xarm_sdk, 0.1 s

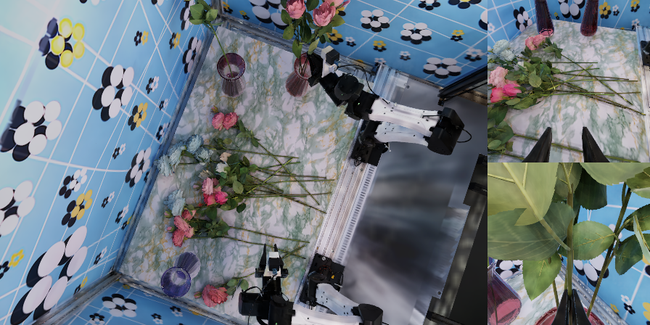R 351 -425 268, 81 -58 -7, -58 -81 -6, 2. L 245 216 220, 30 -83 -47, -94 -34 0, 29. Camera 405 40 1210, 2 -6 -100, -93 -36 0
right.set_servo_cartesian([351.2, -424.7, 268.4, -141.2, -84.6, -74.5])
right.set_gripper_position(21)
left.set_servo_cartesian([245.1, 215.5, 220.2, 179.9, -62.2, -69.8])
left.set_gripper_position(268)

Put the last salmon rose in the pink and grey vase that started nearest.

right.set_servo_cartesian([351.3, -424.7, 270.1, -131.1, -84.8, -84.6])
right.set_gripper_position(328)
left.set_servo_cartesian([244.9, 215.3, 220.5, 179.9, -62.2, -69.9])
left.set_gripper_position(275)
